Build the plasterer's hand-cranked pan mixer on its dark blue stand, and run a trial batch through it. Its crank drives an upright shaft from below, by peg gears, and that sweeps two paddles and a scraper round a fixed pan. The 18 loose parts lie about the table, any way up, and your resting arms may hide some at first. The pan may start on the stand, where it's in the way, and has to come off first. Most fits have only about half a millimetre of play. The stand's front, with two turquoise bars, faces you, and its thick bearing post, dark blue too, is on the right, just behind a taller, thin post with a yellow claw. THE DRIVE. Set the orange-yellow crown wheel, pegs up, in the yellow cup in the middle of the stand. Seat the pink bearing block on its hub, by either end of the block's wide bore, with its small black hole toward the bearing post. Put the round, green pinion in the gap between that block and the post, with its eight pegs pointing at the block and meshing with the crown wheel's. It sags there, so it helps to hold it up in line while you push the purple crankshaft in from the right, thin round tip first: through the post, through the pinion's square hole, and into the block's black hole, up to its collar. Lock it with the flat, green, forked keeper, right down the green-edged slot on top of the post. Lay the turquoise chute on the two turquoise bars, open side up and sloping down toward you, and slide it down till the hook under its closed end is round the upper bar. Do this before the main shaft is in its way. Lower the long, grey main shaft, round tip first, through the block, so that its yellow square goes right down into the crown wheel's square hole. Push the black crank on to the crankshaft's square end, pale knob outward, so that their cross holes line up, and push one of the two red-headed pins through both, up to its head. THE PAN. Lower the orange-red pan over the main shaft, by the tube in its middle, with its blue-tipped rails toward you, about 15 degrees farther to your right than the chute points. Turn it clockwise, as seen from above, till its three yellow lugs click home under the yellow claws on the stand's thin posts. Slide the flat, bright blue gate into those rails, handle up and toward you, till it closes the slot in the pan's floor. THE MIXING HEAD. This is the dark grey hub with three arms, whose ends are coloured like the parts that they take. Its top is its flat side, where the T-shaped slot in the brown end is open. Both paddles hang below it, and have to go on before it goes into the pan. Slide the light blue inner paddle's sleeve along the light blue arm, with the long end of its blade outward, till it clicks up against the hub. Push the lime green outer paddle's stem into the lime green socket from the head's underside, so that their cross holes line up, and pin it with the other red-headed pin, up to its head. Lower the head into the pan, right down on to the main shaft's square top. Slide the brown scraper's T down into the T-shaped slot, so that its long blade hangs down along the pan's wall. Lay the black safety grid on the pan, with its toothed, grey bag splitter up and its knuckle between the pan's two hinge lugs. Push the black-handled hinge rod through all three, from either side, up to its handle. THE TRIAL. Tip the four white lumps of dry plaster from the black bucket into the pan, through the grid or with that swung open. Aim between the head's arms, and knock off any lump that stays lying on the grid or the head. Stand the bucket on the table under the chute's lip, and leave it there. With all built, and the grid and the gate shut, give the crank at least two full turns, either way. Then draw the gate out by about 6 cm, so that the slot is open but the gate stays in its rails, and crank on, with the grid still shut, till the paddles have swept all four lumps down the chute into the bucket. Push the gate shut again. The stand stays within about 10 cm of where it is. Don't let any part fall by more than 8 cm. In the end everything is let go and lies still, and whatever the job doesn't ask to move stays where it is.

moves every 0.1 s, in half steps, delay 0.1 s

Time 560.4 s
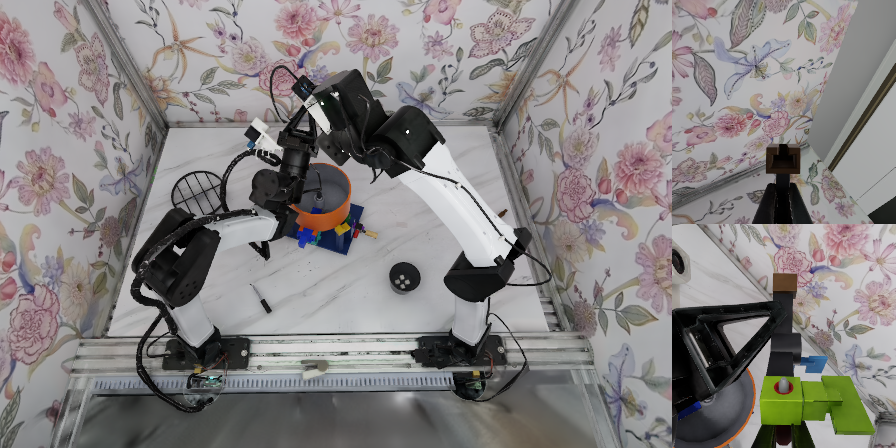C560 R503628381476557579569453555010 L489629399523445580487417446007

R494494503
R494494503
R494494503
R496494503
R496496503
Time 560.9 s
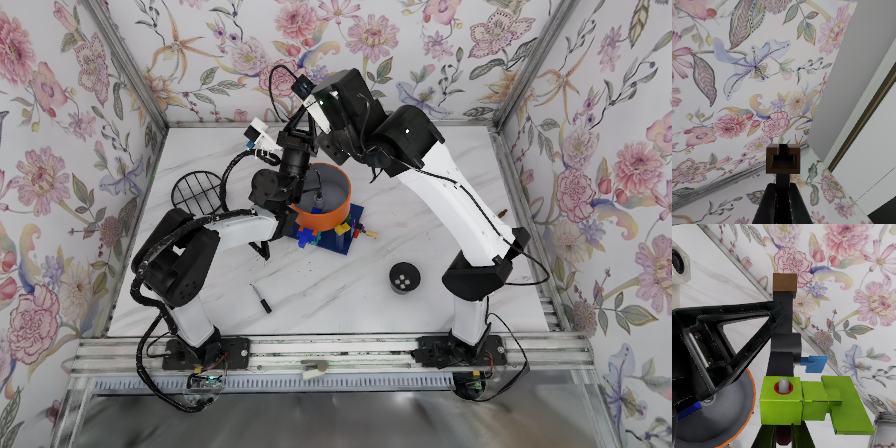C560 R503628381476557579569453555010 L489629399523445580487417446007

R496496503
R496496501
R498496502
L504502499
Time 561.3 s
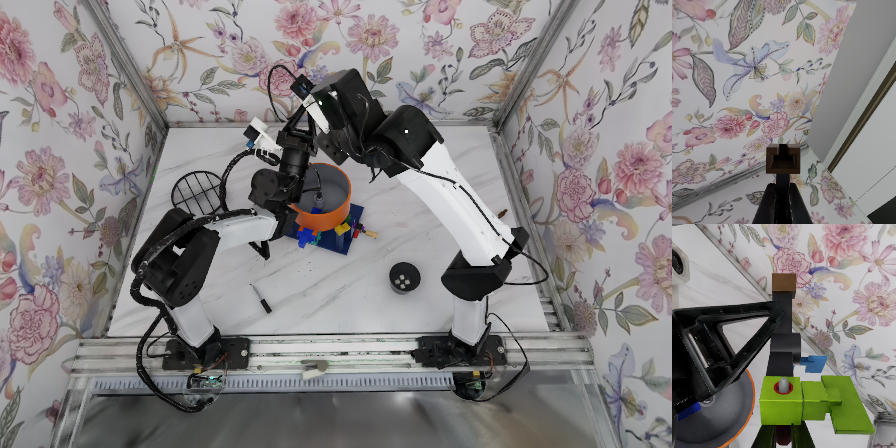C560 R503627381477556579569452554010 L489629399523444580487417446007

L504502499
L504502499
L504502499
R496496503 L504502499
R494494503 L504502499
R494494503 L504502499
R494494503 L506504499
R494494503 L506504499
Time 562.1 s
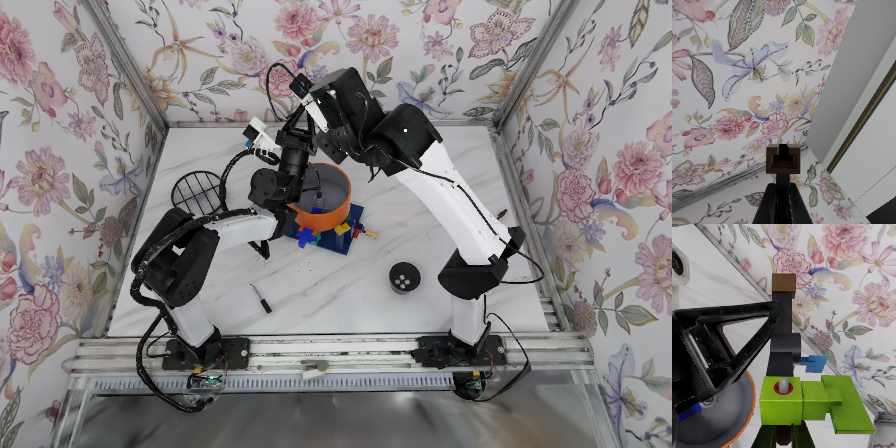C560 R502627382477557579569453554010 L488628399522444580486417446007

R492492503 L506504499
R493492505 L506504499
R491492505 L506504499
R493492505 L508506499
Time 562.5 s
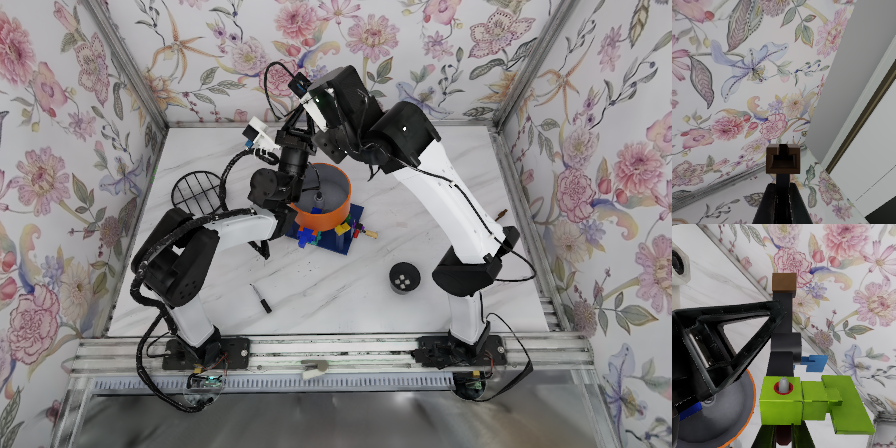C560 R502627381477557579569452555010 L488628399522444580486417446007

R493492505 L508506499
R493494505 L508506499
R493494505 L508506499
R493494505 L508506499
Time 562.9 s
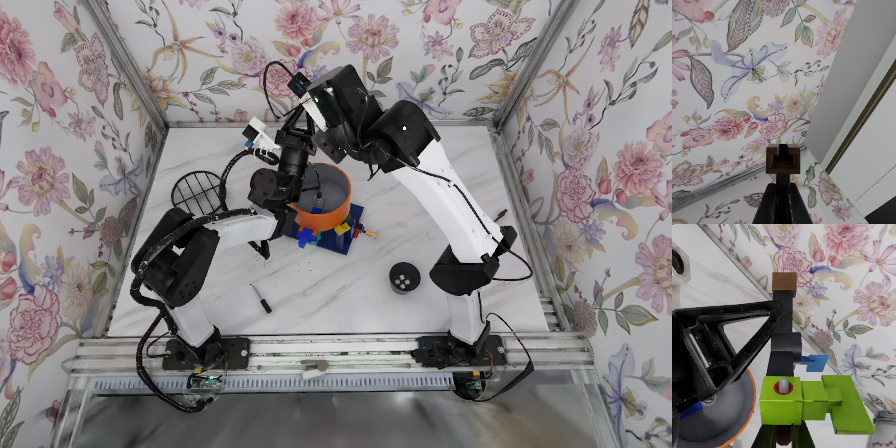C560 R502627381477558579569452555010 L488628399522444580486417445007

R493494505 L508506499
R493494505 L508506499
R493494505 L508506499
R495494505505500505491 L508506499
R497496504505500507491 L508506499
R503498504503500504491 L510506499
R508498499 L513502494
R512500496 L513502494
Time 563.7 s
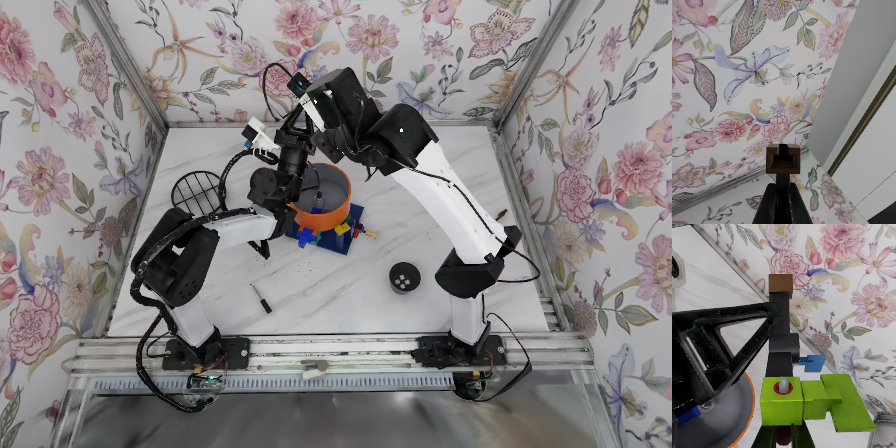C560 R501627382478556580570452553010 L487629400521445580487417446007

R514502496 L513502494
R515504494 L513502494
R517506494 L513502492
R517506492 L511500494
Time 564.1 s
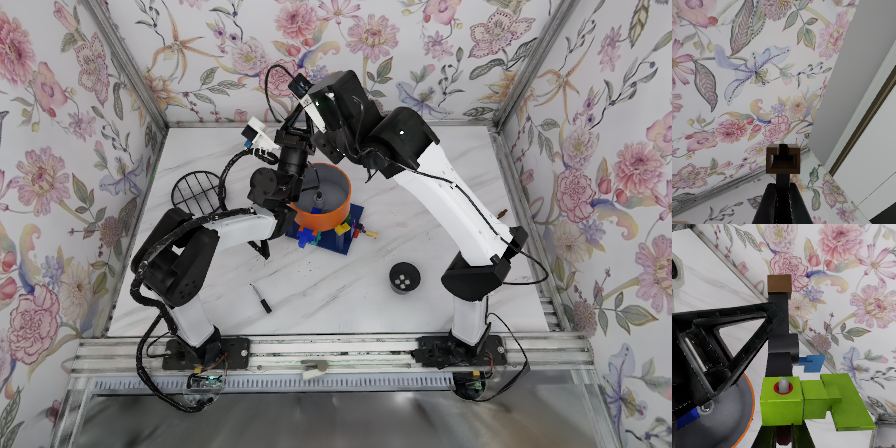C560 R502627382477554581571452552010 L487629400521445581488417446007

R515506494 L509502495
R511504494494498499491 L507502495
R511506494494498497491 L506502497
R511504494494498497491 L506502497
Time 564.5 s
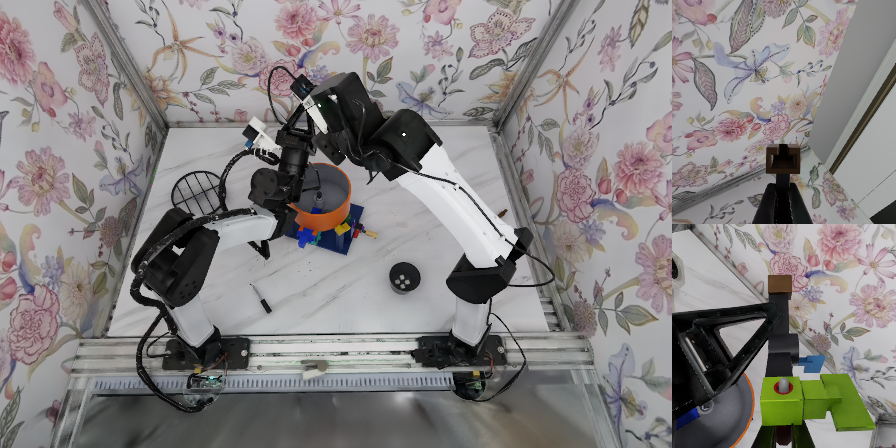C560 R502628382477554581571452552010 L488629399522445580488417446007

R509504495496498499491 L506502497
R507506495 L504502497
R505506495 L504502499
R505506495 L504502499
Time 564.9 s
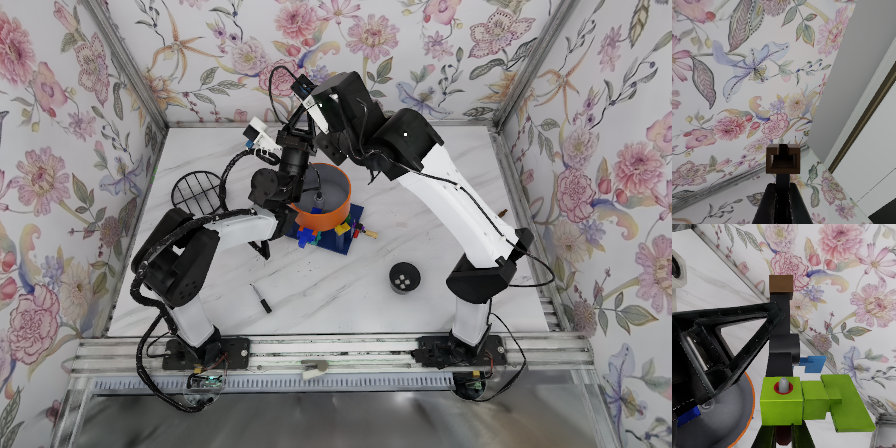C560 R502627382476555580571453553010 L488629399522444580487417446007

R507508495 L504502499
R509508495 L504502499
R509510495
R509510495
R508510497
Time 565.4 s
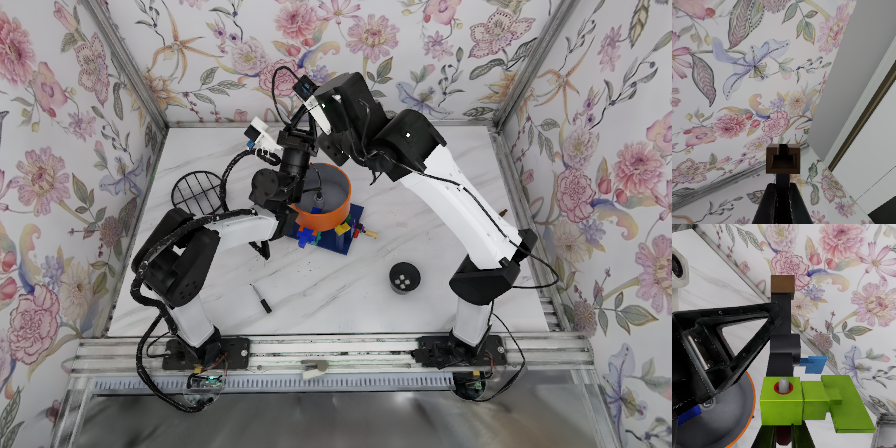C560 R503628381476555580571453553010 L489629399523444580487417446007

R506510497
R506508497 L496500501
R506508497 L496500501
R506508497 L496500501
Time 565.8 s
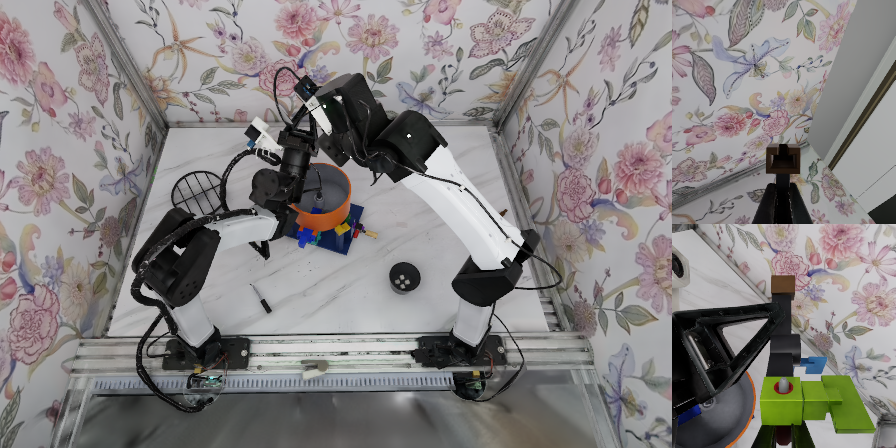C560 R503628381476555580571454553010 L489629399524444580487417446007

R506508497 L496500501
R504508497 L494500501
R504508497 L494500501
R504508497 L494500501
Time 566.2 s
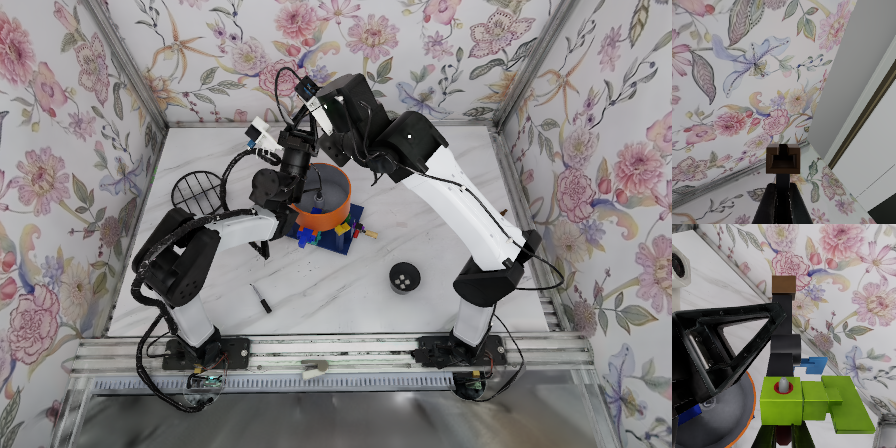C560 R503628381475555580571454553010 L490629399524444579487417446007

R504506497 L494500501
R504506497 L494498501
R504506497 L494498501
R504506497 L494498501
R504504497 L494498501
R504504497 L494496501
R504504497 L494498501
R504504497 L494496501
R504504497 L494496501
R504504497 L494498501
R504504497 L494496501
R504504497 L496498501
R504504497 L496498501
R502504498 L496498501
R502504498 L496498501
R502504498 L496498501
R502504498 L496498501
R504504497 L496496501
R502504498497500496514 L496498501
R502504498497500496513 L496498501
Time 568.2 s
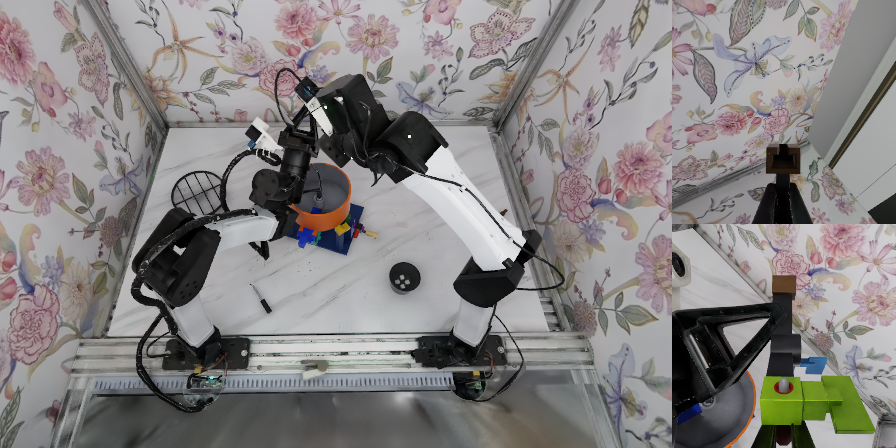C560 R503628381475555580571454554010 L490629399525445580487417446007

R502502500498500498510 L496498501
L496496501
R496498503 L496498501
R497498504 L496498501
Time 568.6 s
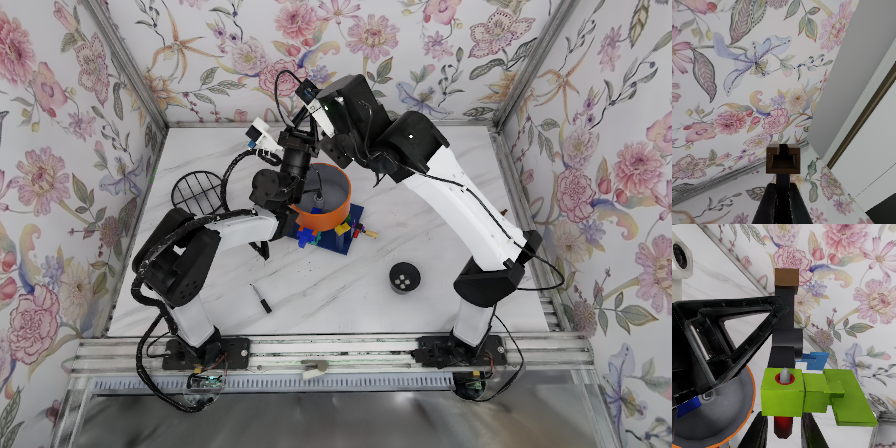C560 R504629380476556579569453554021 L490629399525445580486417447007

R501496490 L496498501
R505492477 L496498501
R518500467 L496498501
R531504462 L496498501
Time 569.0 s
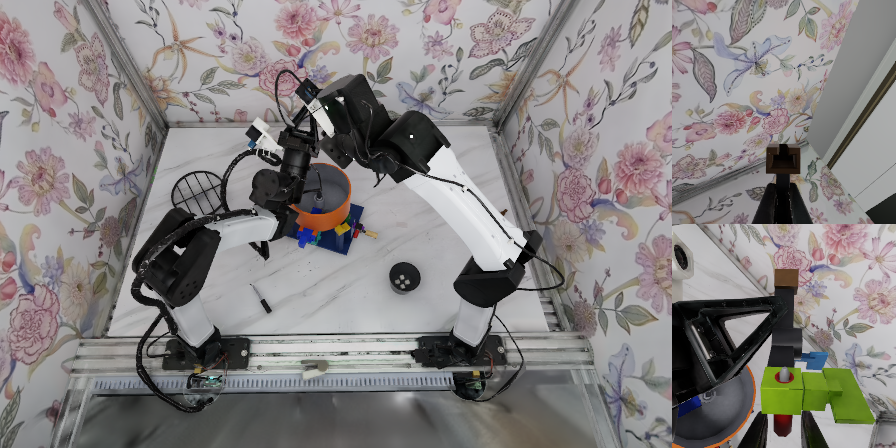C560 R504629380476557579569453555021 L490629399525445580486417447007

R541506460 L496498501
R540498466505504505500 L496498501
R533498473507504507500 L496498501
R527504476507504507500
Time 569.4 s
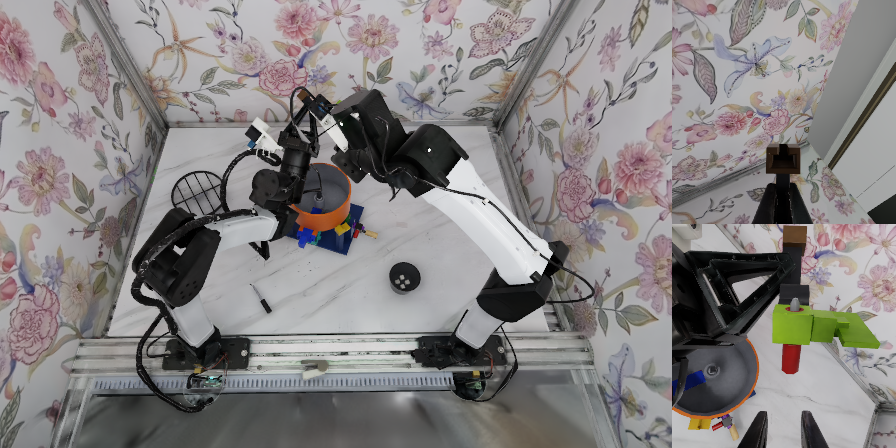C560 R511631373476559577568453556021 L490629399524445580487417446007

R517502488505504505500
R507494495505504505500
R500492502505504507500
R498494502505504505500
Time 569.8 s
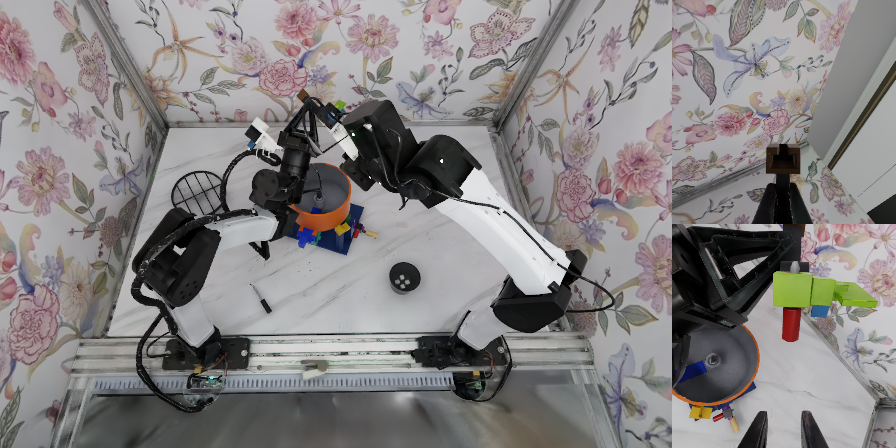C560 R514632370476558578568453557021 L489629399524445580487417446007

R500494502505504505500
R500494502505504505500
R502494502504504503500
R502494500
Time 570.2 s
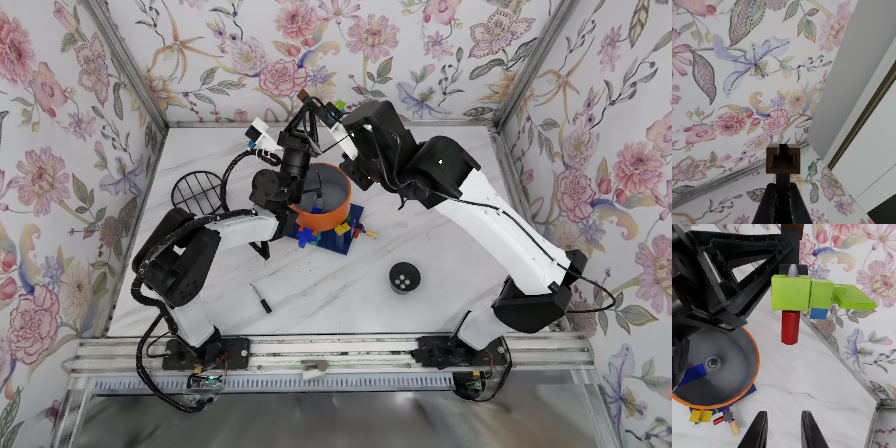C560 R513632371476557578569453556021 L489629399524445580487417446007

R502496500
hold
hold
hold
